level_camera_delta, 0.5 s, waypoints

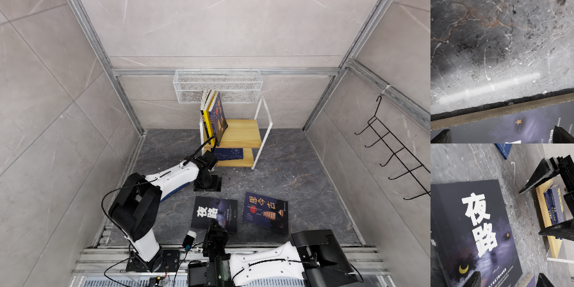R -13 697 156, -18 46 87, 31 -81 49, 44. L -18 730 326, 25 97 2, 96 -25 -13, 85. Camera 801, 0 76 65, 100 0 0

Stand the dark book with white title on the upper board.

R518534452494495469501 L517525509497498530501
